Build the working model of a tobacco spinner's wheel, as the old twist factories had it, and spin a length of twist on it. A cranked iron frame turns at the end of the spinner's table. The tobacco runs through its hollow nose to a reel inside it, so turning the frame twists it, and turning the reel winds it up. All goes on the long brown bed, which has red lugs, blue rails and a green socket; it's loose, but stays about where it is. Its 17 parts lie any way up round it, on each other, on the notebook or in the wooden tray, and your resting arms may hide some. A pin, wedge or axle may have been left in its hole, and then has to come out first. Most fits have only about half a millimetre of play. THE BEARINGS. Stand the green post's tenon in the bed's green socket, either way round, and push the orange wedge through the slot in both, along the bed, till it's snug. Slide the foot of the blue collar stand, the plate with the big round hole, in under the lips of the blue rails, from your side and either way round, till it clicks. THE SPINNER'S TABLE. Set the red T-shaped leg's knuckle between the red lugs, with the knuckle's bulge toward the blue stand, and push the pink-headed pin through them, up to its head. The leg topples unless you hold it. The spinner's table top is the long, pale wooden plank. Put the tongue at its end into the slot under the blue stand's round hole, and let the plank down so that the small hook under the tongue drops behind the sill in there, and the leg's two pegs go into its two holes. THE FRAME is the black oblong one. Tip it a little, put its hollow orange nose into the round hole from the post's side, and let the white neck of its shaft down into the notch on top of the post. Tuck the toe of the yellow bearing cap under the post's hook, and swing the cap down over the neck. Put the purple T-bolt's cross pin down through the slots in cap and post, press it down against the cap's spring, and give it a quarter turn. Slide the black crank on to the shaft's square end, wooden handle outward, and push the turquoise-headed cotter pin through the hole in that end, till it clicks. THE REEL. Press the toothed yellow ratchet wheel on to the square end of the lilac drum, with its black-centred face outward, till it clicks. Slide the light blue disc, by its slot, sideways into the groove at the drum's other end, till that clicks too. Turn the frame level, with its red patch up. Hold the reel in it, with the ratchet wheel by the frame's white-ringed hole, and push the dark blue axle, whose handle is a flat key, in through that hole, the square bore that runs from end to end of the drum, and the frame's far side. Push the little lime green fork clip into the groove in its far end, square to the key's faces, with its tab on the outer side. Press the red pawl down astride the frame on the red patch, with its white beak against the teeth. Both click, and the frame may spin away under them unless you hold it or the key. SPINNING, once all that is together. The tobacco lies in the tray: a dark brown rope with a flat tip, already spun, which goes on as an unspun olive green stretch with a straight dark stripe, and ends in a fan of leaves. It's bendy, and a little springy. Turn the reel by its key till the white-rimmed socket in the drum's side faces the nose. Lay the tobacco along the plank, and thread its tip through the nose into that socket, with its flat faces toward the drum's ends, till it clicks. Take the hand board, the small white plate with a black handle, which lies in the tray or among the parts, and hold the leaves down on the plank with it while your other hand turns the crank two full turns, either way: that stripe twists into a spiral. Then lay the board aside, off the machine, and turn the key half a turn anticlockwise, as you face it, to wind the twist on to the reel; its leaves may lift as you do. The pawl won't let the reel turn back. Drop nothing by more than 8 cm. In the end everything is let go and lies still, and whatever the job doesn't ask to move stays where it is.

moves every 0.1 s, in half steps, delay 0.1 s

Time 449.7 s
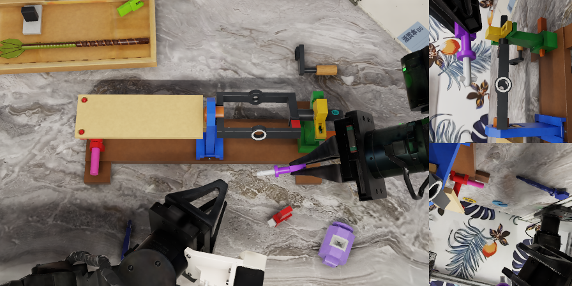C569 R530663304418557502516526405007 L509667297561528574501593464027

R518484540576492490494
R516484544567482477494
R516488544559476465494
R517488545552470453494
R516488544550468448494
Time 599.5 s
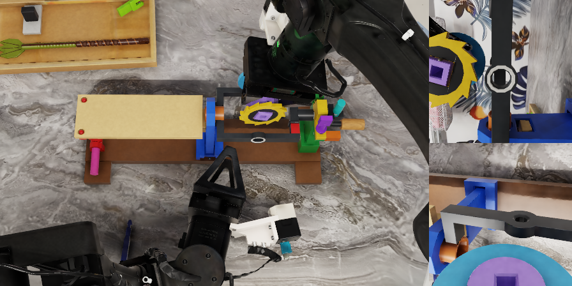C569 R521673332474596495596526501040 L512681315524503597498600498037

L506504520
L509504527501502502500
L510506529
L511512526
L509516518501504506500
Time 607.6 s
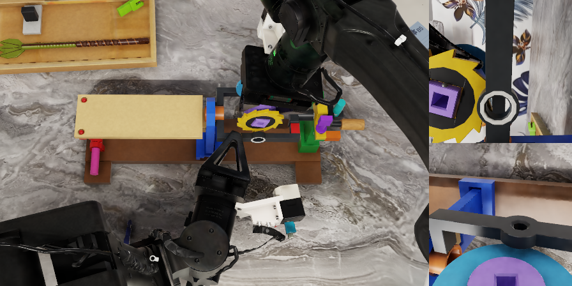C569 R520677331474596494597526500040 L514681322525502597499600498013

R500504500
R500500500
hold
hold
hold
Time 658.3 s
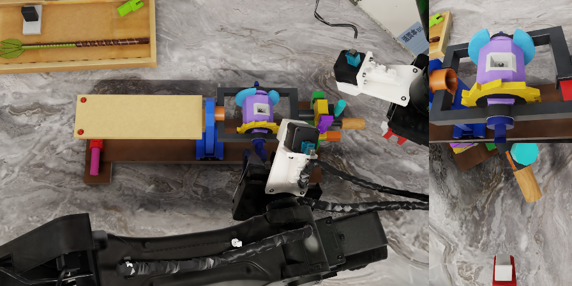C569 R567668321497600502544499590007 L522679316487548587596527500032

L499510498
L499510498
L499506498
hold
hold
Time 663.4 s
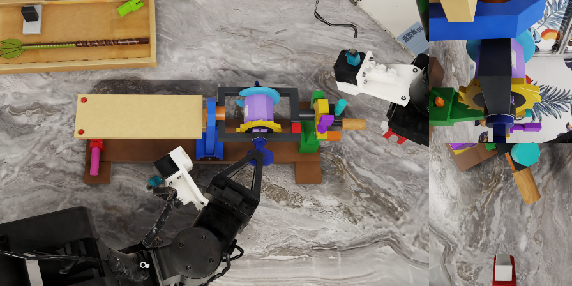C569 R567668321497600503544499590007 L520681316549502587505400500007

hold
hold
hold
hold
R461490477502492499494
R423480452505484497494
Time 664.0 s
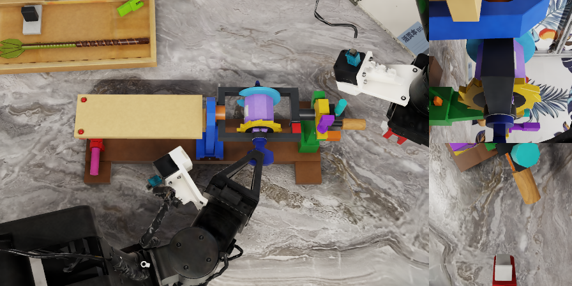C569 R566668321497600502543499590007 L520681316550502587503400500007

R395472435507478496494
R395462426512480496494
R410472461506476499494
R420490494500470500494
R432510546494462501494
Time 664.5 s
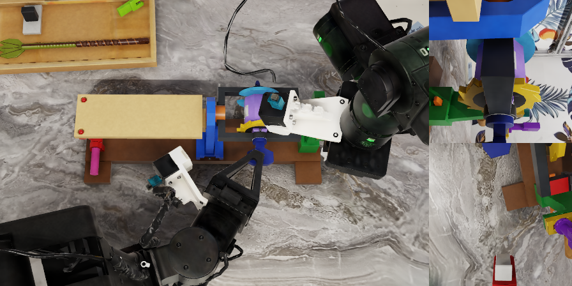C569 R542664311497600505520496598007 L520681316550502587503400500007

R436526580490454503494
R456528581493462504494
R474522567496474506494
R490502537502486508494
R495488521504492507494
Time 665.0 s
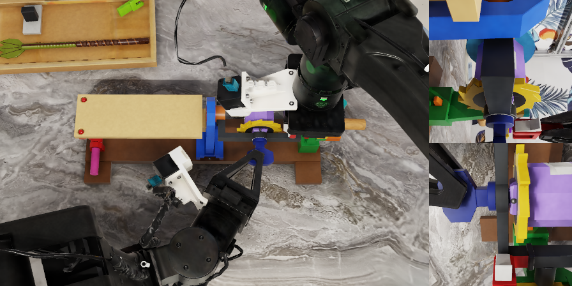C569 R535672325499600499502501600007 L520681316550502587503400500007

R493486508502496508494
R494488505501496506494
R495490503501498506494
R496492502
R496494502
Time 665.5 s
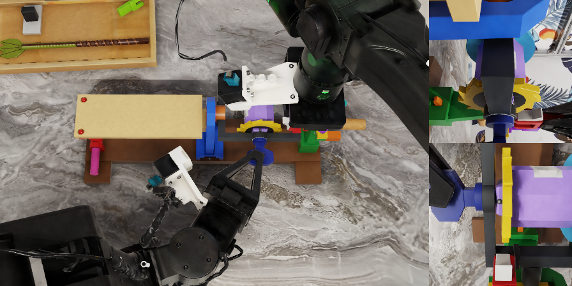C569 R534671326498600500500500600007 L520681316550502587503400500007

R499494503
R498496501
hold
hold
hold
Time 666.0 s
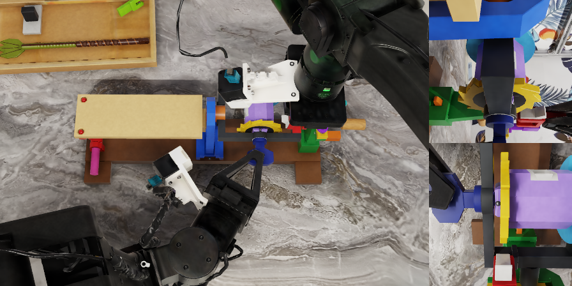C569 R534670326496600500500500600007 L520681316550502587503400500007

R502504499 L500498500
R502510499498500501494 L499498498
R503512501
R502512499
R503514496
R503516496
R503516496
R503516496
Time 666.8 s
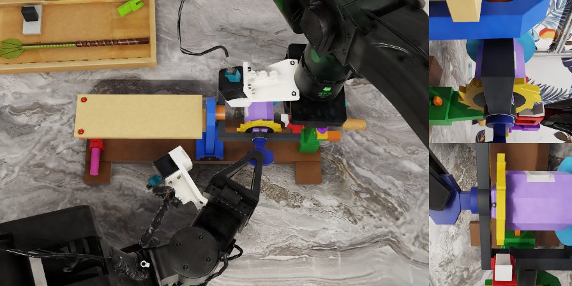C569 R534671327495600500500500600007 L520681316550502587503400500007

R503518496
R504520494
R504520495
R503516496
R503512496
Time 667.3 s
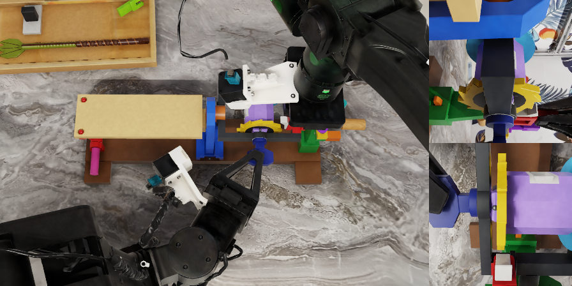C569 R534672327495600500500500600007 L520681316550502587503400500007

R503510496
R503510496
R501510497
R502506499
hold
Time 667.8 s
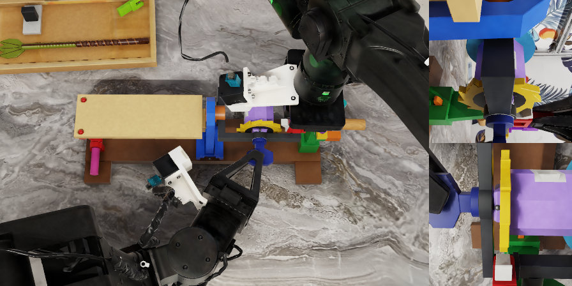C569 R534673326495600499500501600007 L520681316550502587503400500007

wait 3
R500506500
R500510500
R498516501
R498520501
R498522501501500497494
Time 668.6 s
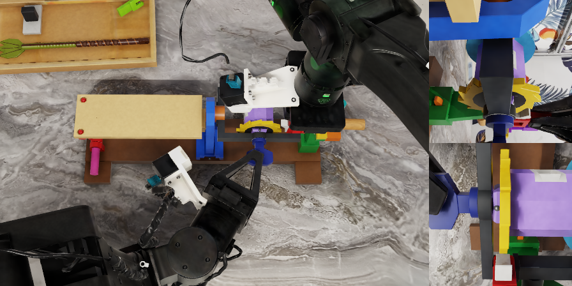C569 R534674326495600500500500600007 L520681316550502587504400500007

R500518500
R500520500
R501524502
R501522502
R501522502497502495494
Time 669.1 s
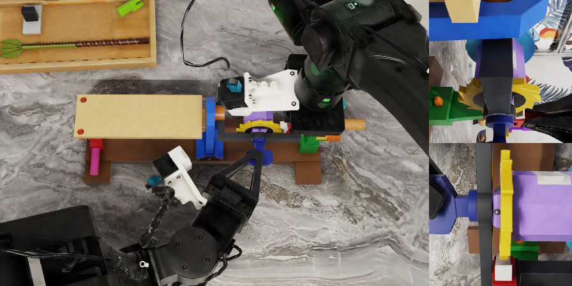C569 R534675326494600502499498600007 L520681316550502587504400500007

R501522502496502493494
R502522499496502493494
R502522499496502493494
R502522499496502493494
R502522499495502494494
R502522499495502494494
R502514499497500495509
R502506499499500498500
R500504500
R500502500500500500500
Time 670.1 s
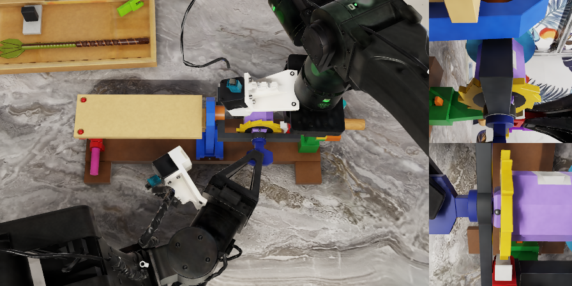C569 R534675326494600502499498600008 L520681316550502587504400500007

R500506500
R500510500497500499500
R501518497
R500526496494500496500
R500526496494500496500
R502532495491500496500
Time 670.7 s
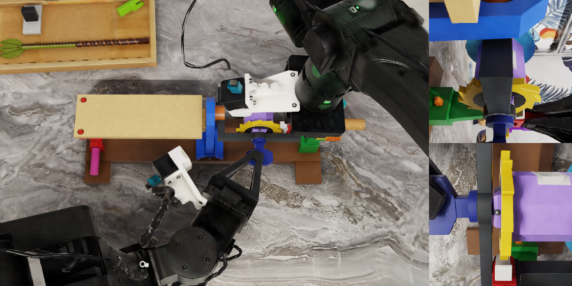C569 R534675326493600503499497600008 L520681316550502587504400500007

R504536494490500494500
R503540492488500495500
R503546492487500493500
R504550491486500491500
R505550488486500491500
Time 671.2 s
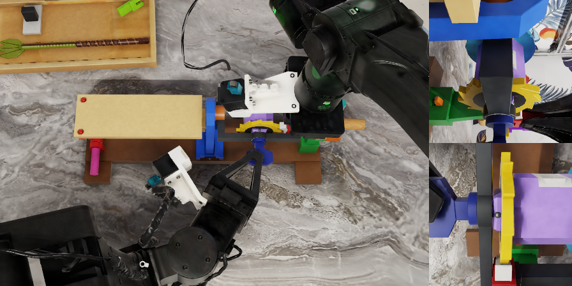C569 R534676326492600503499497600008 L520681316550502587504400500007

R506546490486500491500
R509542491486500491500
R508536489486500491500
R508534489486500491500
R508534489486500491500
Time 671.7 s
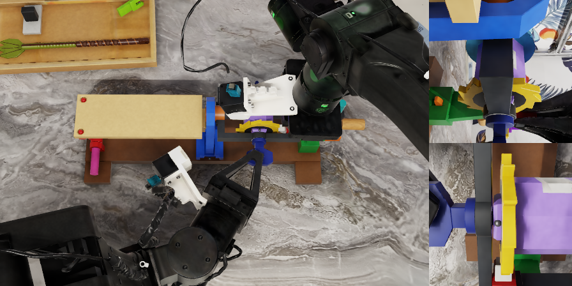C569 R533678326492600502499498600008 L520681316550502587504400500007

R508534489486500491500
R508534489486500491500
R507534487486500491500
R507534487486500491500
R507534487486500491500
R504524491490500494500
R504516494494500496500
R503508496496500497500
R499500498498500501500
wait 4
R499500498500500500518
R500500500500500500518
R502500499500500500511
hold
hold
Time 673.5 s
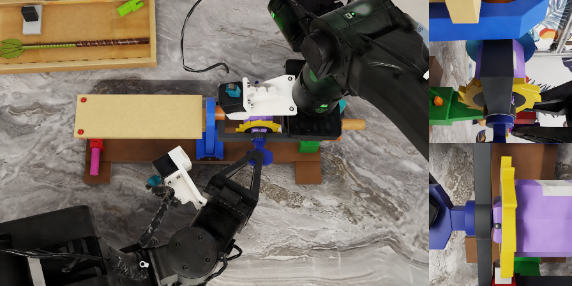C569 R533678326491600502499498600025 L520681316550502587504400500007

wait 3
L500500500500500500518
L502500499500500500518
L502500499500500500515
hold
L497504499
L497504499
L497504499
L497504499
L497504499
L497504499
L497504499
L497504499
L497504499
hold
hold
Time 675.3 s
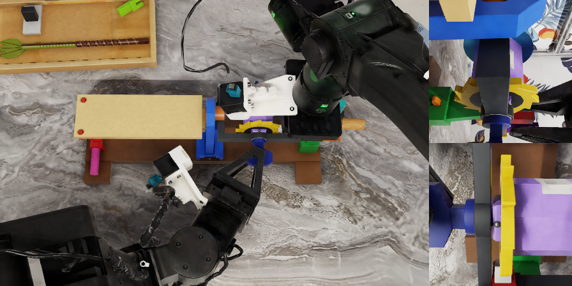C569 R533678326491600502499498600025 L520681316550502587503400500024

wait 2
R504468498 L485498472
R510438497 L469496444
R521410501507518505506 L468484442498498505506
R533398503515534512506 L476470458496496509506
R546406497521554519500 L481464485494490514500
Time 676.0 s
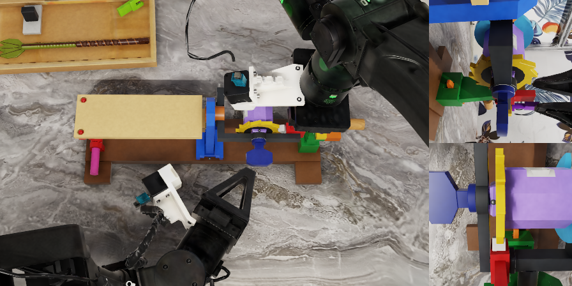C569 R535670326490599505502495600029 L517680308552503585506400500028

R550414497526566525500 L481478494490490525500
R539444498529568530500 L482498496488490533500
R529474499526568534500 L488504495486492539500
R514498506529562539500 L493500495486494539500
R503504519534560543500 L491496496488494538500
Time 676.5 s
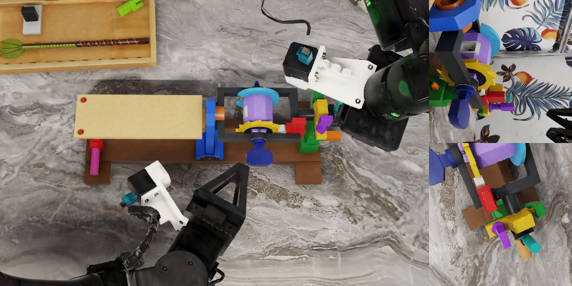C569 R547657321484595526540483590030 L514670306547511587513401505029

R497506524538560548500 L487498496488494538500
R492502529543560552500 L485500497487494540500
R492504529546560555500 L482498500487492540500
R495504530549562556500 L480496501489492539500
R498502530552566557500 L472494507489500548500
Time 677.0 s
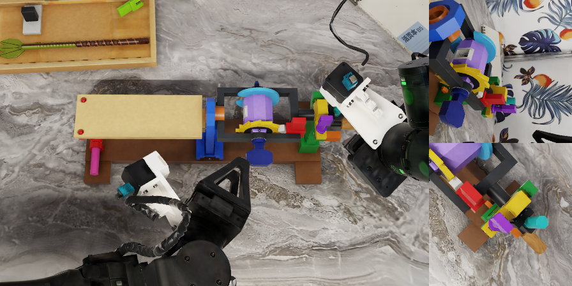C569 R551666316476582552576483563030 L512664306542525587530405512029

R501498533553568556500 L464492514487506558500
R500494531554568558500 L456488529486520573500
R507490530555570559500 L449488542485532584500
R507474535544554547500 L443500547483542594500
R504458538535540534500 L444510544481550602500
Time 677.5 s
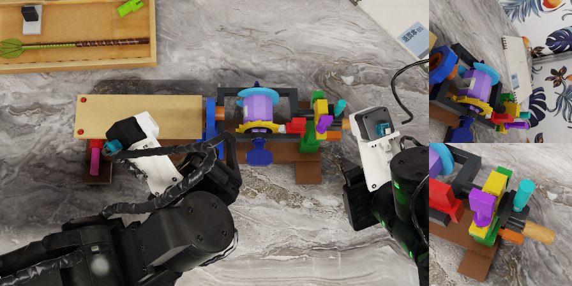C569 R553675313480563575594492532030 L506658313537540584556419515029

R500444540525526523500 L445516542479554603500
R496456531520516517500 L446516539476558602500
R495468525514508511500 L446526539474558603500
R493470522514506509500 L445536537473558604500
R491474518511504508500 L441546544476558593500
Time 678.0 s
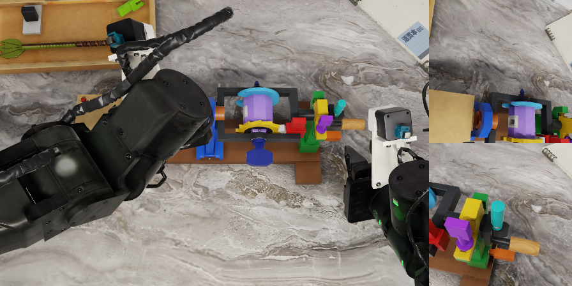C569 R554672316485554583598498519030 L496653327528565571591459501029

R493478513508502507500 L439550552479558581500
R495482507506500504500 L439570570483558558500
R497486504 L449578585486560539500
R499490503 L459588595490562523500
R498492501 L472592602493562513500
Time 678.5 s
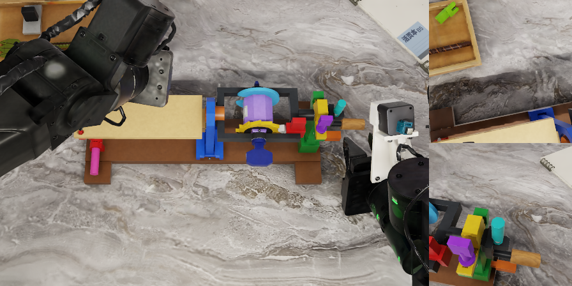C569 R553670318485551585598500518030 L482662342517580558597496477029

R498494501 L480596605496564509500
L485594607496564506500
L487586610499564503500
L488570616502564499500
L484564618504564498500
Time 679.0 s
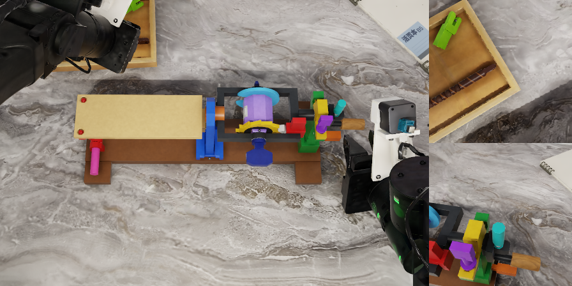C569 R553668318484550585598501518030 L472682363526585545586500450029

L481568616502562499500
L480576600498560501500
L478584583494558501500
L491564539491544500500
L501542502490530498500
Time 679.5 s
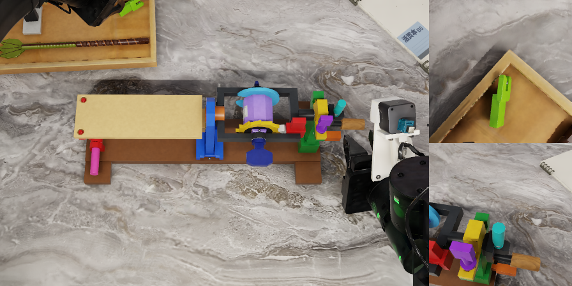C569 R553668318484550585598500518030 L465695389538584539568503427029

L510520477489520497500
L518506482493514495500
L516506487494510496500
L513506491494506496500
L512506494495504496500
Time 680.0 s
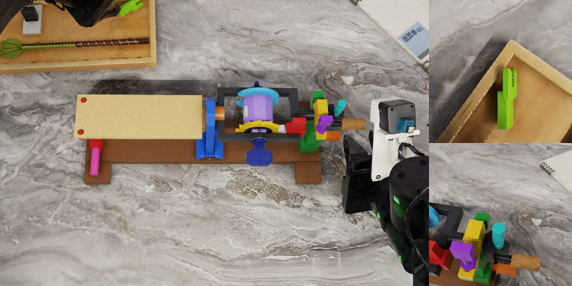C569 R553668318484550585598500518030 L464697389540585533561502421029

L511514495495504498500
L506518495495502498500
L503516496
L499506498
hold
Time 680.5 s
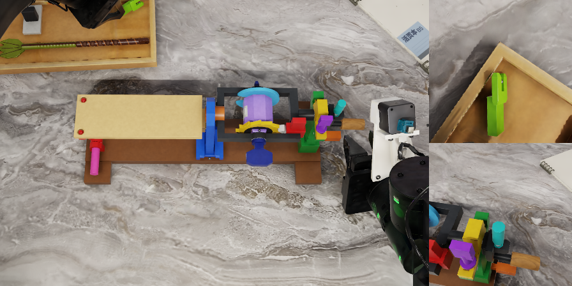C569 R553669318484550585598500518030 L465698388542585530560499420029

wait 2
L502508504499496503495
L503516505497496504495
L505522509498494505500
L503526510496492506500
L501524511497492508500
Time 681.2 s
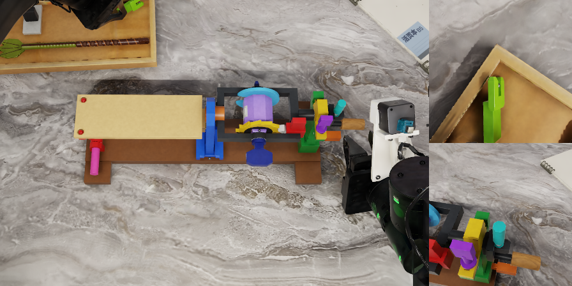C569 R553669318484550585598500518030 L467701388542586529560498420025

L497514513499492507500
L496512513501492506500
L497512511501494506500
L497512511501494506500
L497510511503494505500
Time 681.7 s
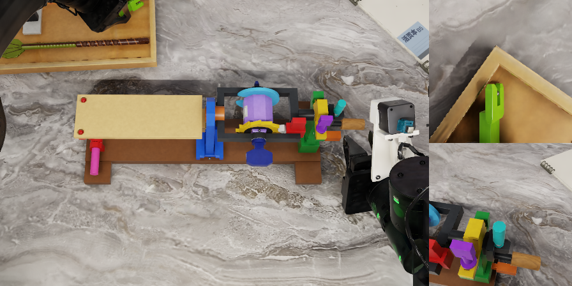C569 R553669318484550585598500518030 L468704388541587528561498421025

L497506511502494504500
L495502512502496504500
L494502510503496505500
L494502510503496505500
L492504506502496504500
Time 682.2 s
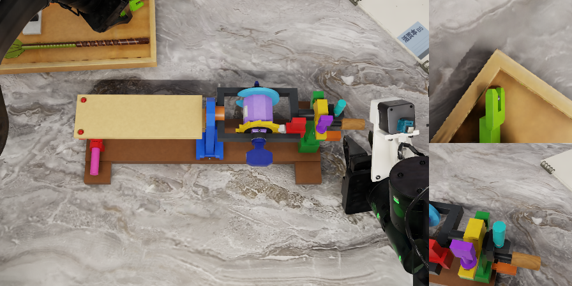C569 R553669318484550585598500518030 L468704389540587529561498421025

L495502507
L496502506
L498502505
L498500505
L500498504
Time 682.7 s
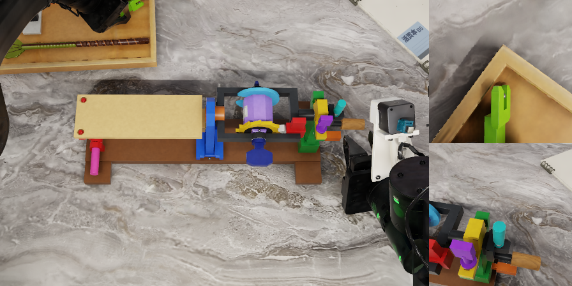C569 R553669318484550585598500518030 L467705389538588529562499422025

L500496504
L501496502
hold
hold
hold
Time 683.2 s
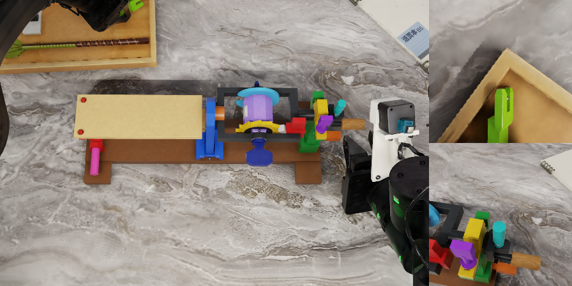C569 R553669318484550585598500518030 L467704390538587530562499422025

L499500498500500500474
L499500498500500500474
L499500498500500500490
L500500496498500501494
L500500496498500501494
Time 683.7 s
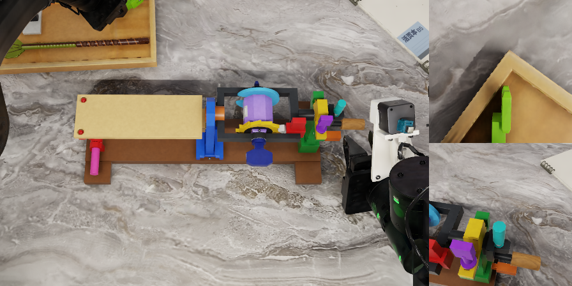C569 R553669318484550585598500518030 L467704390538587531562500422007

L500500496498500501493
L500500496
L500500496
L500500496
L500500496
L500502496
L500500496
L500502496
L500502496
L500502496
L500500496
L500500496
L500502496
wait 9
L499466498
L501430497
L510410477500492500494
L519394468504484500493
L528396454507476501494
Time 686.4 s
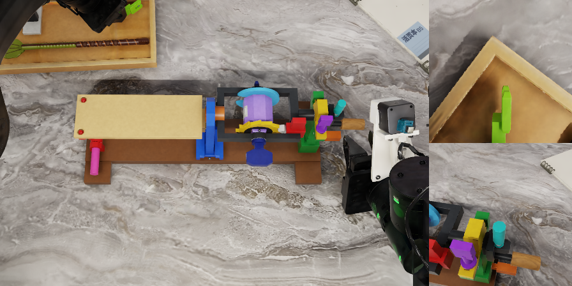C569 R553669318484550585598500518030 L467701385536590525564496423007

L532402452509472500494
L528420454507470501494
L514444484511474499493
L513450486511474499493
L513450477509470500493
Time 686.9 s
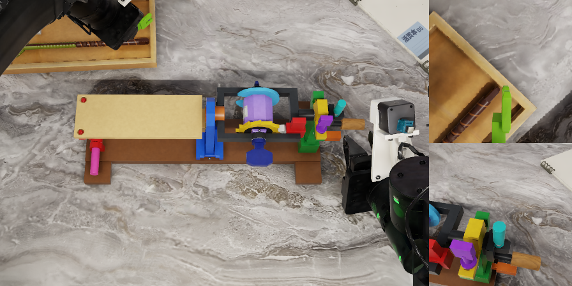C569 R553669318484550585598500518030 L474689369529593524573495432007

L522440464509468500493
L523436484513476498494
L522432482513476498494
L519440475511472499493
L518444457505466502493
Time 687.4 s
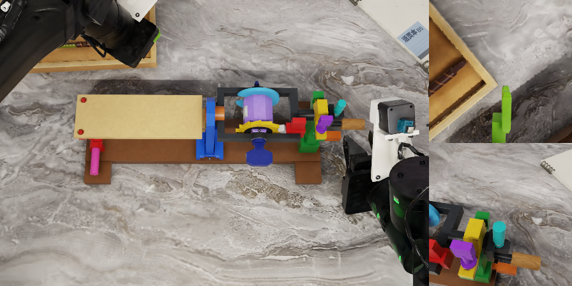C569 R553669318484550585598500518030 L478684359523594526581496442007

L516450474508474498494
L520446474508474498494
L515448468506470499493
L517446455504466500493
L518452469506474499494
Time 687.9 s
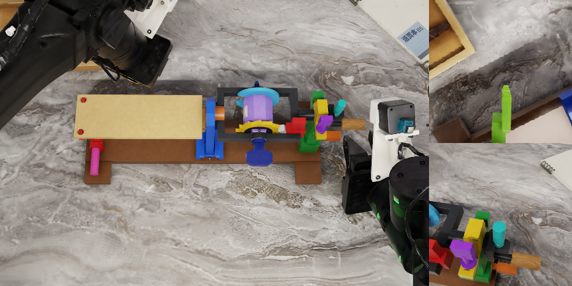C569 R553669318484550585598500518030 L482679347517595525589497454007

L517450467506474499494
L515452463504470500493
L518446452503466501493
L518448470507474496494
L519442472509472495494
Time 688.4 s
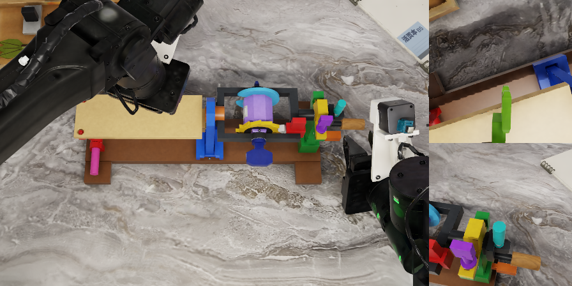C569 R553669318484550585598500518030 L487674334509597522594499466007

L520436469509468495493
L525432458508464498493
L524440472509474495494
L520454465507470496494
L517466460505466497493
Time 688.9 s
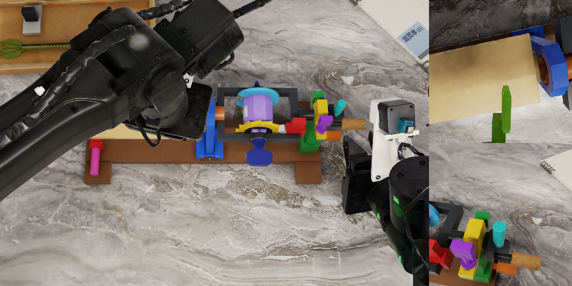C569 R553669318484550585598500518030 L492669322504598521598500478007

L519468463508466498494
L527488461512472494494
L526510467517472494493
L519522475519474493493
L525534483520476492494
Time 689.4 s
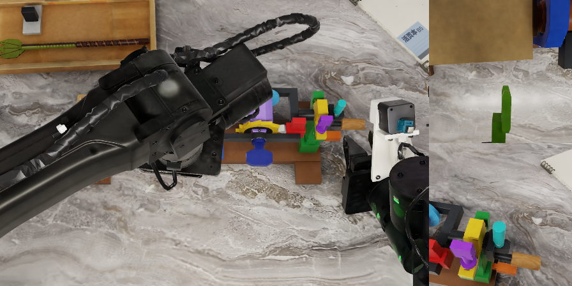C569 R553669318484550585598500518030 L494671309497598519600505492007

L534542492523476488493
L537548492524476485493
L534526505521482485493
L538524503523482484493
L541528501525482483493
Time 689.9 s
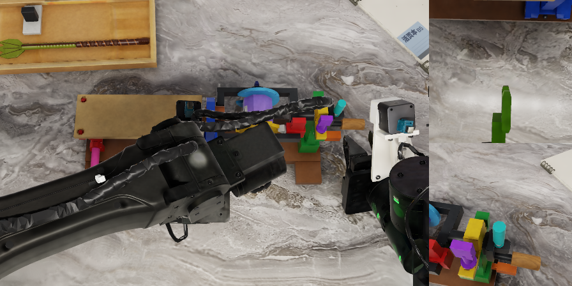C569 R553669318484550585598500518030 L496683301493597523600507502007

L539548489524480485493
L535532498520484485494
L539532505520482485494
L538534508519482488493
L532544501516484492493
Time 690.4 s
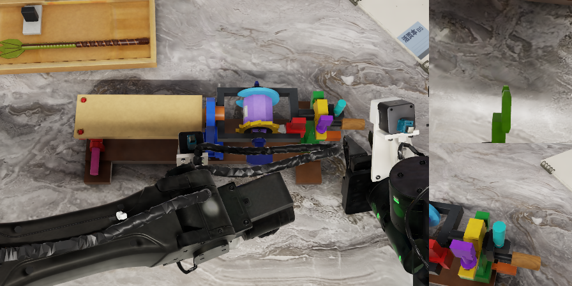C569 R553669318484550585598500518030 L499691295494596529599503510007

L531548495514486493493
L528538501514488493493
L526530511514490493494
L523526518512492494493
L520524521511494495493
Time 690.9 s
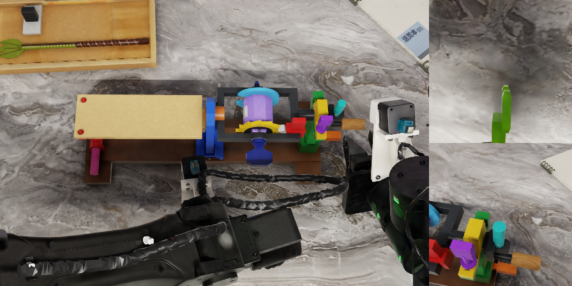C569 R553669318484550585598500518030 L501700291493594532599502516007

L517522520509496495493
L518522518509496495493
L518522518509496495493
L518522518509498495494
L516516519507498496493
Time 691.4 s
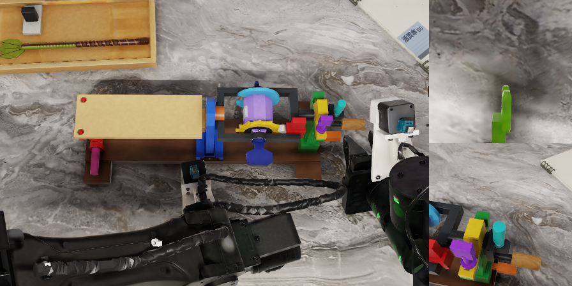C569 R553669318484550585598500518030 L501704291493594532598501517007

L516508519507498496493
L516504519507498496493
L516504519508498498494
L515504517508498498493
L514502515507500496493
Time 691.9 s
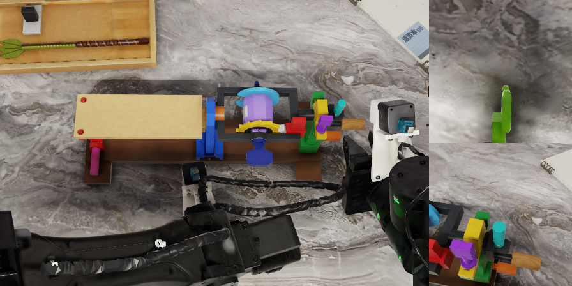C569 R553669318484550585598500518030 L502705291493594533598501518007

L515494512506500495494
L514490511504500495494
L508492507
L505496504
hold
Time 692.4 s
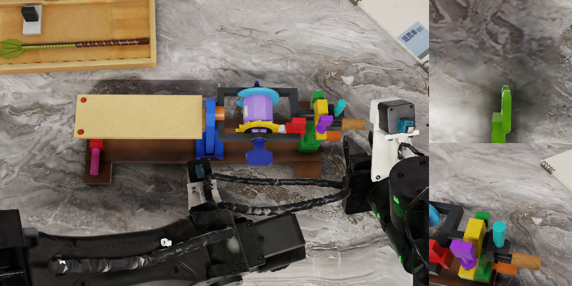C569 R553669318484550585598500518030 L504704293495593536598498518007

L497502499
L496502497
L496502497
L496502497
L497502499
L497502499
L497502499
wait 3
L499502498
L499506498
L499508498
L500510500
L500508500
L500506500
L502504499
